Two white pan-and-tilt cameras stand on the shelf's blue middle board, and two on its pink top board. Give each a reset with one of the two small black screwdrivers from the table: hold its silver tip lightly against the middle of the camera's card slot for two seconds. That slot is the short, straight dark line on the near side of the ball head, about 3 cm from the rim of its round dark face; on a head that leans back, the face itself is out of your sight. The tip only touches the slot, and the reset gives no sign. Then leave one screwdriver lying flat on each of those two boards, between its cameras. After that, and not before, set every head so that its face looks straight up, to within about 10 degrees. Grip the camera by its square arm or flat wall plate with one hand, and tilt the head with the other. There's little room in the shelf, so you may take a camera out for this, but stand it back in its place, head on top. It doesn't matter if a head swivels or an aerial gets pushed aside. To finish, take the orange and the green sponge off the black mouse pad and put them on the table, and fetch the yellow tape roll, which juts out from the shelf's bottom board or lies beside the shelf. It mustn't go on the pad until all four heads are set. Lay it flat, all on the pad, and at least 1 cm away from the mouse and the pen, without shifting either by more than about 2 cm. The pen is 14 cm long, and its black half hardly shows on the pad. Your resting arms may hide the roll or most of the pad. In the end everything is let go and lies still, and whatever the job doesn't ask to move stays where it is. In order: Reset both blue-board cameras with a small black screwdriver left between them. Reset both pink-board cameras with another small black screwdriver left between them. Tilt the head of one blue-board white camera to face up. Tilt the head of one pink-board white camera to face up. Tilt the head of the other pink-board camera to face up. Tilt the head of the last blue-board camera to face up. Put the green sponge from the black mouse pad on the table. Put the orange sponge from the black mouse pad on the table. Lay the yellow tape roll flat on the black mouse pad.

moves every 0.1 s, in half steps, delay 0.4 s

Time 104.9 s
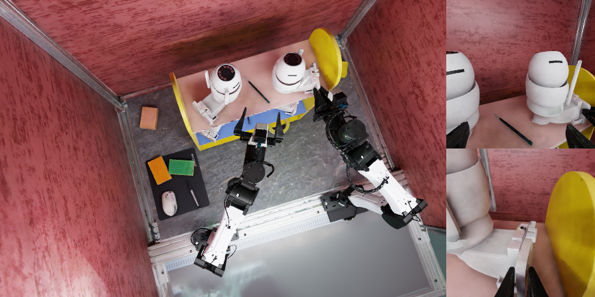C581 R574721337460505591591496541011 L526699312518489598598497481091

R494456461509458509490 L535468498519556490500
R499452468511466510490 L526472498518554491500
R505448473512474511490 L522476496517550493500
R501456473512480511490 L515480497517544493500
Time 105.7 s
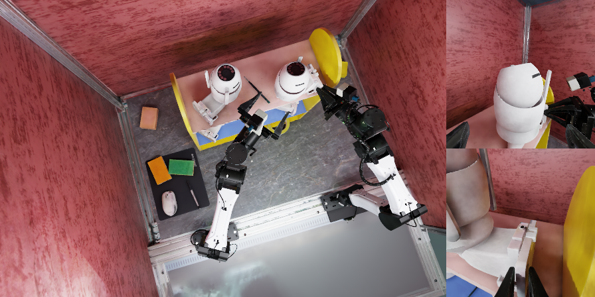C581 R576721338435507576576498565011 L534696317561480577578495437091

R497488480504494509490 L503484495509516496500
R497494480501494507490 L497488501509512496500
R496500482499494506490 L494494511505508496500
R498502483497494505490 L493500514504506497500
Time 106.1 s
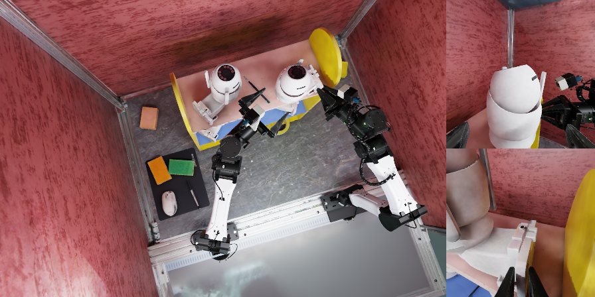C581 R576721337433503575574497567011 L536696318572477565567496425091

R499502486495494504490 L494498511
R499502486493494505490 L495494506
R497502485493494505490 L496492503
R495502484493494505490 L496492503
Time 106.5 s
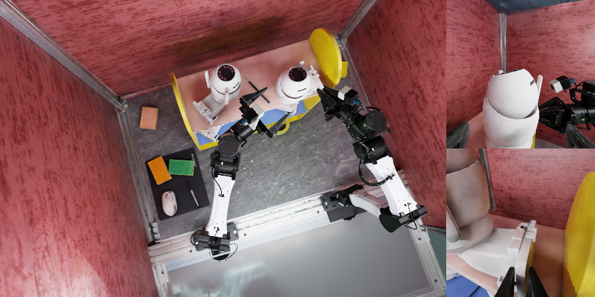C581 R576721337433500574574496567011 L536695318576475560562498421091

R497502485493494505490 L495496504
R497502485493494505490 L495496506
R497502489494496503490 L495498506
R497502492496496503490 L495500504
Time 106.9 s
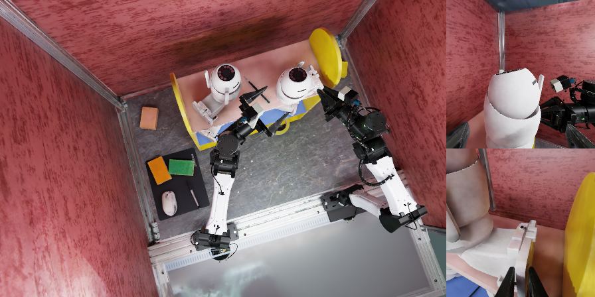C581 R576721337433500574574496567011 L536695318577475559561498420091

hold
hold
hold
hold
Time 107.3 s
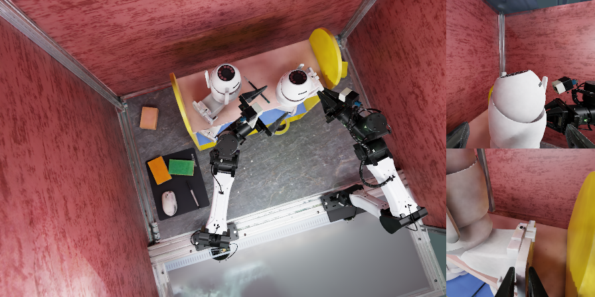C581 R576721335432500573573498568011 L536695319577473559561499420091

hold
hold
L507500508497496501500
L514496516496494503500
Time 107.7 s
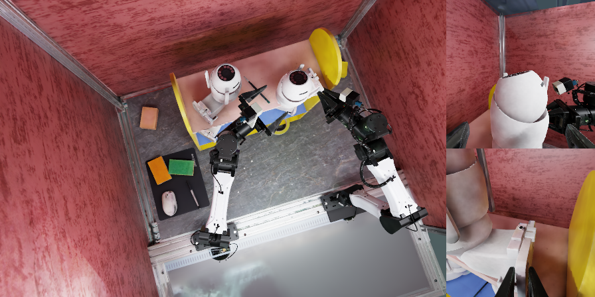C581 R576721335431500573573499569011 L536695319576473558560499420091

L525490522496494503500
L532490526496494503500
L542496527495496504500
L543500530494498503500
L541500530494498503500
L541500530494498503500
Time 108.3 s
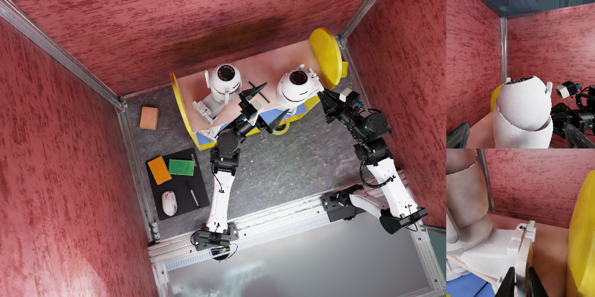C581 R576721335431500573573499569011 L536692321575472560562499421091

L536498526496498503500
L534496520499498502500
L525502513
L516506508
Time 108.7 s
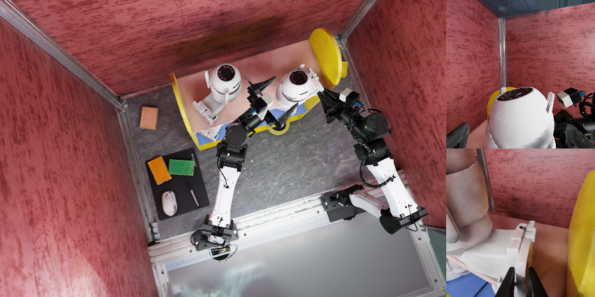C581 R576721335431500573573499569011 L542689324576472559562499421091

L511510506
L510508503
L510508503
L510508503
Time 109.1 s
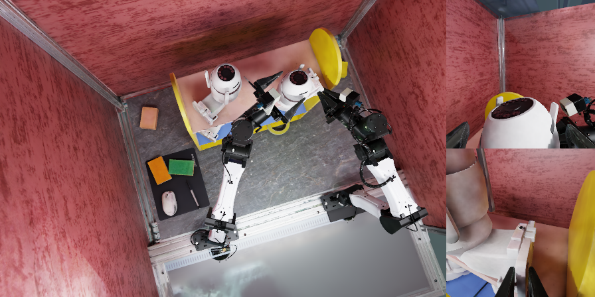C581 R576721335431500573573499569011 L546687327576472559561500421091

L510506503498500504495
L506504501499500502495
L504502502499500502490
L502502501500500500490
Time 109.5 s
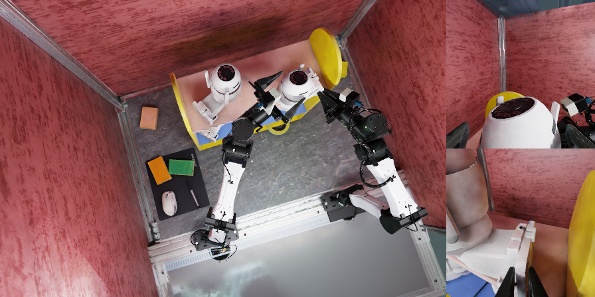C581 R576721335431500573573499569011 L546688327575472560562500421091

L500502500500500500490
L499502502500500500490
L499502502500500500495
L499502502500500500495
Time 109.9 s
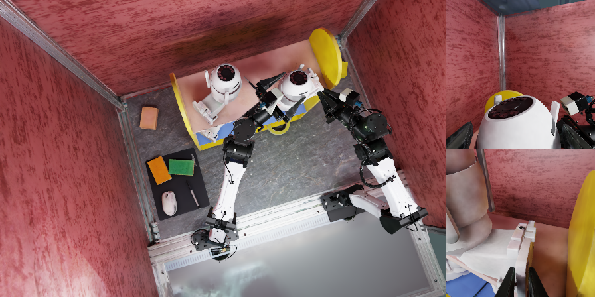C581 R576721335431500573573499569011 L547688327576473560562500422081

L499502502500500500495
L499502502500500500505
hold
hold
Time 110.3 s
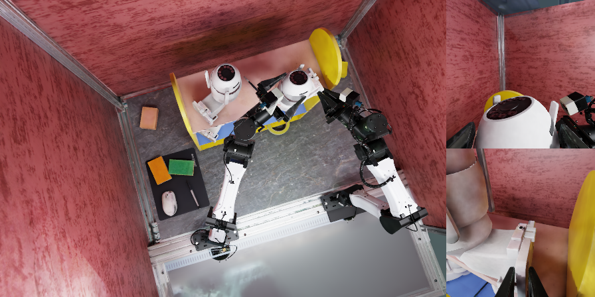C581 R576721335431500573573499569011 L548688327576473560562500421079

L500502500511496508500
L502502501522492518500
L503502499529490522500
L503502499531490523500
L503502499526490520500
L502502501524492519500
L502502501518492514500
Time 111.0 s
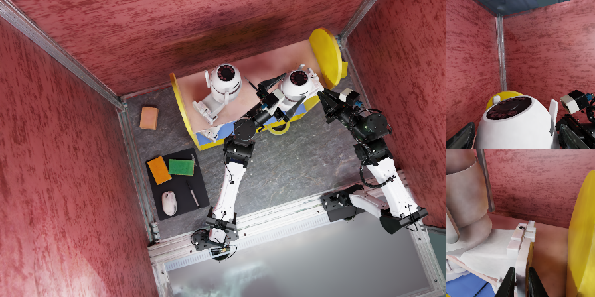C581 R576721335431500573573499569011 L548688327576473559563506422079

L502502501514494512500
L501502503510496507500
L501502503506496505500
hold
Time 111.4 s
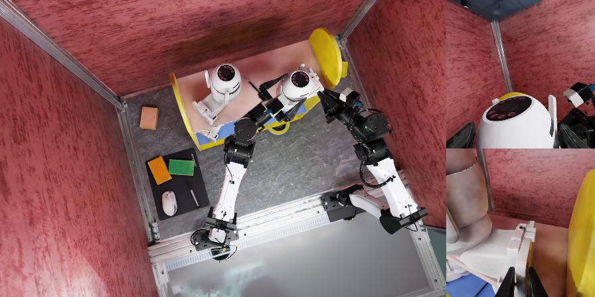C581 R576721335432500573573500568011 L548688326577473558564521426079

hold
hold
hold
L498496499500500500514
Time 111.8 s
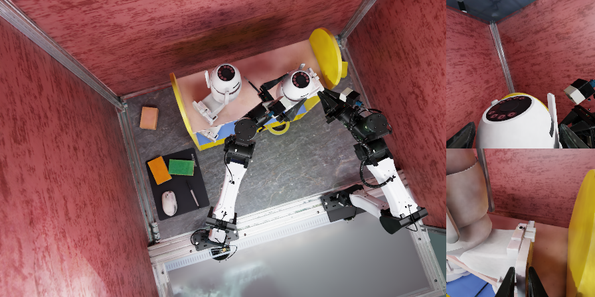C581 R576721335432500573573500568011 L549688326577473558564526427079

L497490492501500498513
L488486480501502498509
L478482468
L470486459
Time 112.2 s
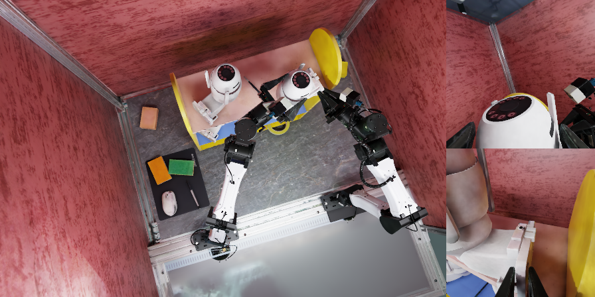C581 R576721335432500573573499568011 L549688326577473558564528428080

L464478445504506497500
L458472435506506497500
L458470433509506496500
L464474436509508496500
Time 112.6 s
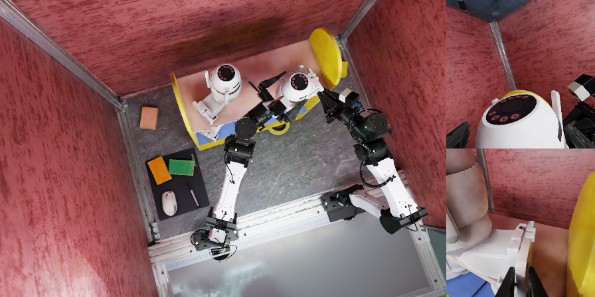C581 R576721335431500572572497569011 L548690327576475560565527429091

L466476439509508496500
L468480445506508497500
L472482449505508496500
L481478454505508496500
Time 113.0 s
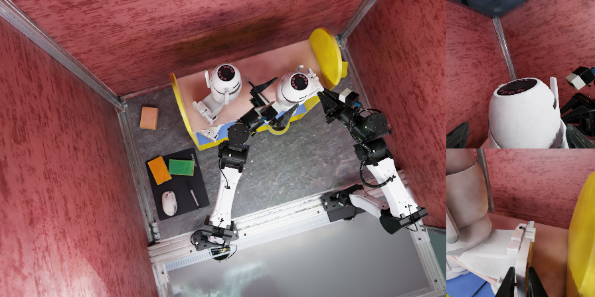C581 R576721335431500572572497569011 L542693324575476561566527430091

L491472457505508496500
L496470460506510497500
L497472462506510497500
L497472462505508496500
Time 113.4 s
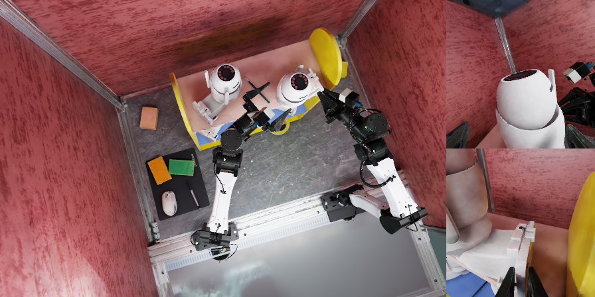C581 R576721335431500573573498569011 L538695321575476562566526430091

L496472464505508496500
L496474469504506497500
L496480478504504497500
L498492490
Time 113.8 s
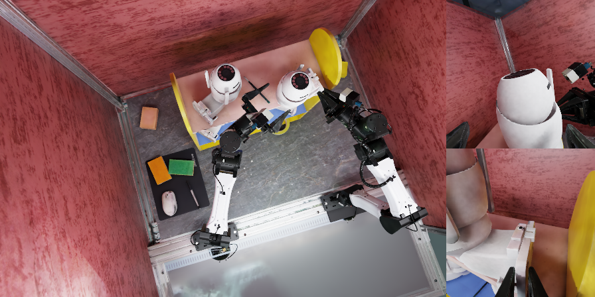C581 R576721335431500573573499569011 L537694320575476561566527430091

L501504503
L503512508
L502512510
L500510509
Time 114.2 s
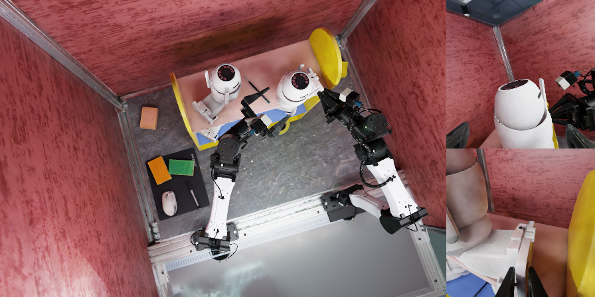C581 R576721335431500573573499569011 L537690315576473558564528429091

L501506507
L501506507
L501506507
L501506507
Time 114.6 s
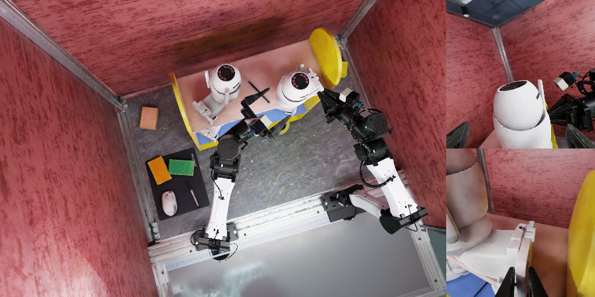C581 R576721335431500573573499569011 L537690315577473558564527428091

L501506507
L501506507
R500492500496500498490 L494508477499504502500
R500484500 L487512448500508504500
R500482500 L486508436500510504500
R506472505500506500490 L481484407507512504500
R513462509504512502490 L483468387514516503500
R519456512505516503490 L484476388512516502500
R519456510507522504490 L484482390512516504500
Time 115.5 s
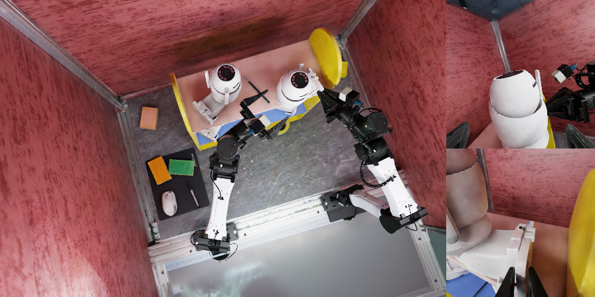C581 R576721335431502573573500569011 L536695315577477559563525427091

R520458508510528503490 L484492392509516505500
R522458509512532504490 L483500399508516506500
R525458509512536504490 L483516403508512506500
R528458508513540505490 L482530409508510506500
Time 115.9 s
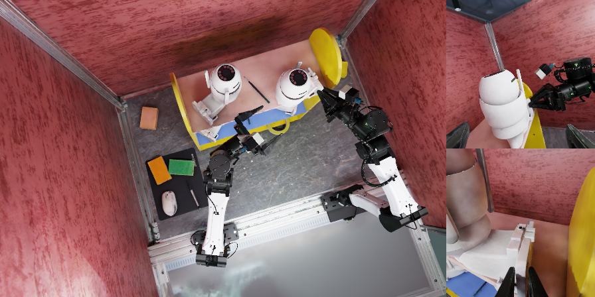C581 R576721335432505573573501568011 L532695301580477555560527424091

R532458508513540505490 L485536425506508505500
R534458509513544505490 L486546450508500506500
R536456505513546505490 L489560469507492508500
R537456506512544507490 L489562483505490507500
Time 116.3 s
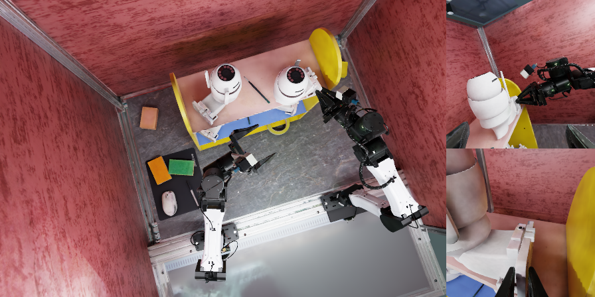C581 R575721335438506578578500563011 L528697288583477551556529422091

R540456505512546507490 L489562503508484506500
R540454505512546507490 L486560522511476506500
R539452503515546506491 L488562532512474507500
R539452503515548506491 L488562539512470507500
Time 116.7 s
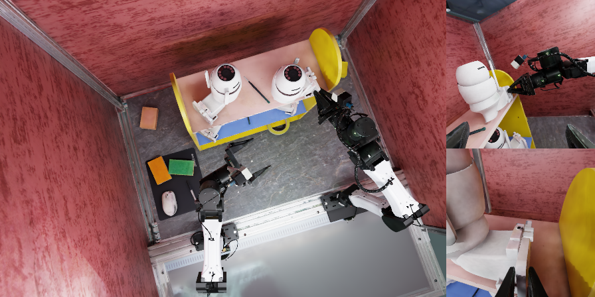C581 R574721335448506585585499552011 L526707280583480551555530422091

R538452500515548506491 L493556539514470507500
R537452499513548505491 L492552541515470506500
R536452501514550503491 L490556545515470506500
R532452499514550503491 L489558551515470506500
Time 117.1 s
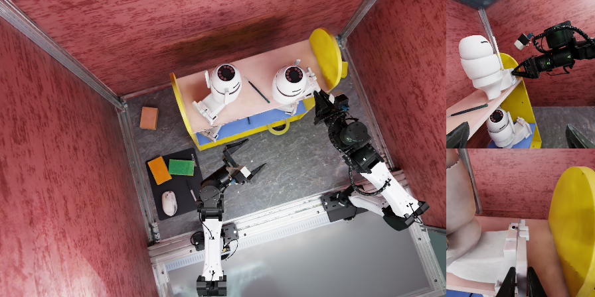C581 R574721334460507592592498540010 L524720284579483560562530427091

R532452499514548503491 L491556547514470507500
R530454498514548503491 L492550545515470506500
R530454495514548503491 L491548543517470507500
R526456493514544503491 L490542540518472505500
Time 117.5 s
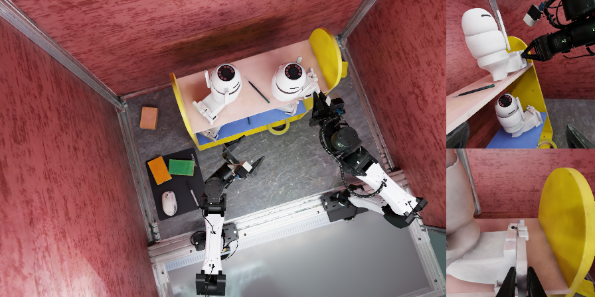C581 R574721333475506597597498525010 L523732291571485569570532436091

R525456495512540504491 L489536537518474505500
R524456497512534504491 L490520528518476505500
R522456498512530504491 L493508521519480503500
R522458496512524504491 L494500515519484503500
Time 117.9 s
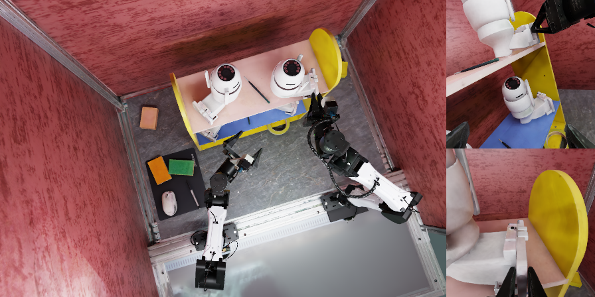C581 R572721332491505600600496509010 L522745299561489578576534445091

R521458495511522506491 L496498512517488502500
R520458497511520506491 L498498508514490503500
R522458498509518505491 L501492503512494502500
R516460495509520505491 L503486499512496502500
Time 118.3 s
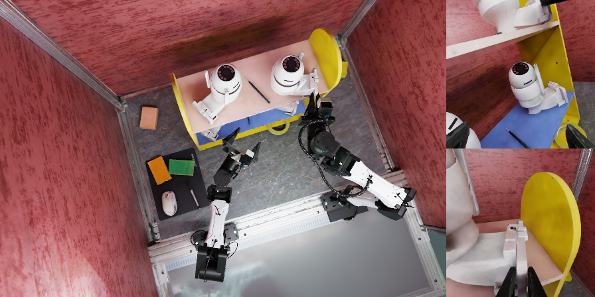C581 R572721331503504600600495497010 L521754304553489584581537454091

R512460495509524505491 L505484496511498501500
R507460495509522505491 L505486494511500501500
R505460496510518507491 L507486495509502500500
R505462494510512507491 L505488494509502500500
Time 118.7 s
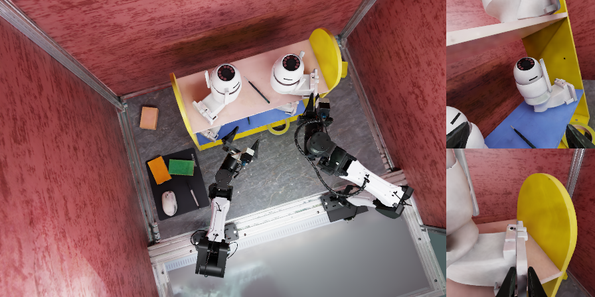C581 R571720331508503600599494492010 L520756306548488587583538459091

R507462495508510506491 L505490494506502501500
R511462497508506506491 L505494496
R511462497508506506491 L504496497
R509462496507504508491
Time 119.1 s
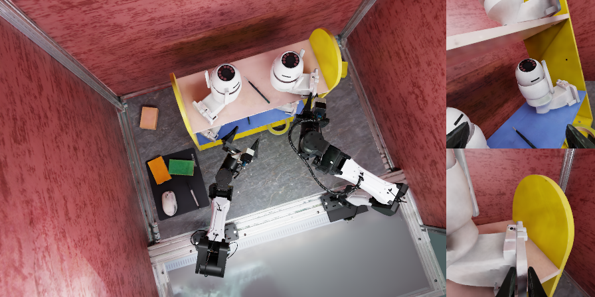C581 R571720331517502599598493484010 L520755306548486587583539461091

R509462496507504508491
R511464497509504509491
R512466495508502511491
R512468495508502511491
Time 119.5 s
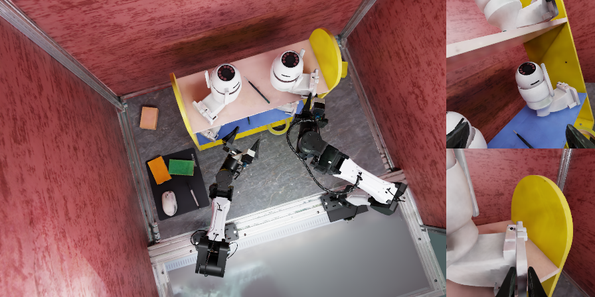C581 R570720331518502598598493482010 L520754306548484586583540461091

R512470495509502514491
R512470495509502514491
R510472494508500515491
R507474495508500515491
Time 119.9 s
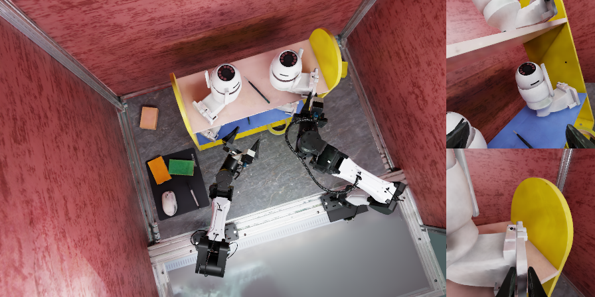C581 R570719331519502598598490481010 L521754306548484586583541461091

R507478495505500512491
R507482495503498511491
R506488497503498508491
R504496497
